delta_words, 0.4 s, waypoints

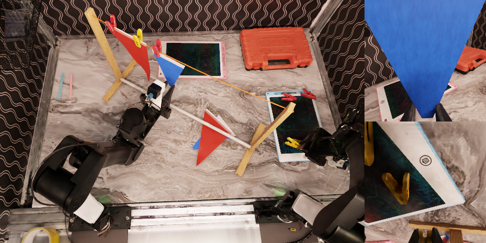R 394 792 220, -25 94 25, -51 9 -86, 14. L -48 689 393, 51 -2 86, 86 5 -51, 23. Camera 866, -1 93 37, 100 1 0

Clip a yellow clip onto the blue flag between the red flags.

R left 19 up 67 away 31 tipaway 8 ccw 18 tipright 5 close 14 L right 0 close 6
